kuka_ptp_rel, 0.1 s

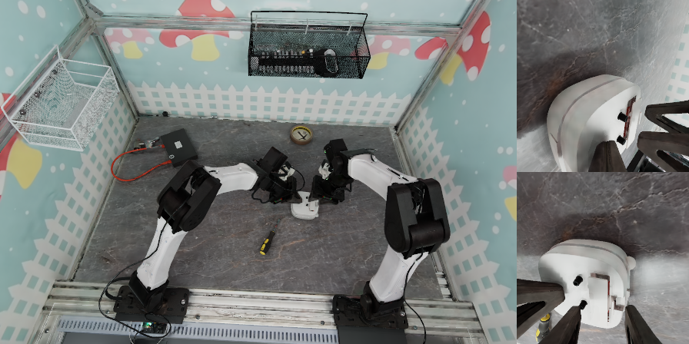R joints 15 105 72 -51 -16 20, 328 -172 65, 2 27 -96, -9 -96 -27, 35. L joints -41 128 87 -15 38 -48, 332 -114 51, -6 -75 -66, -4 -66 75, 3. Camera -130 19 875, 57 1 -82, 5 -100 2

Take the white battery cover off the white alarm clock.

R: PTP_REL {A1 1.16, A2 1.00, A3 1.35, A4 -1.14, A5 2.46, A6 0.94}
R: GRIP(35.4)
L: GRIP(3.9)
